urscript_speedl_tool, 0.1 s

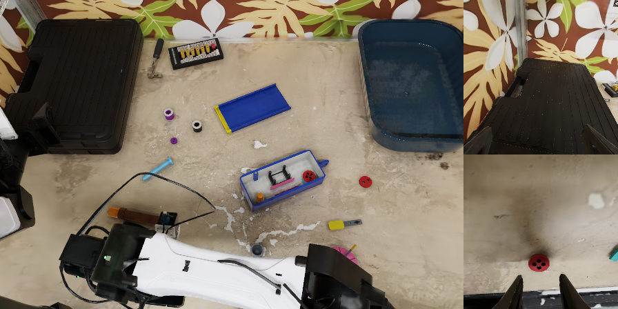R -143 666 87, 2 100 -2, 99 -2 -11, 38. L -430 554 399, -14 17 98, 99 -5 15, 93. Camera 703, -3 88 48, 100 4 0

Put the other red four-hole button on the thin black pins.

speedl(in_tool([-0.002, 0.015, 0.037, -0.02, 0.00, 0.00]), a=5) # right
rq_move(148) # right
speedl(in_tool([0.000, 0.000, 0.000, 0.00, 0.00, 0.00]), a=5) # left
rq_move(0) # left
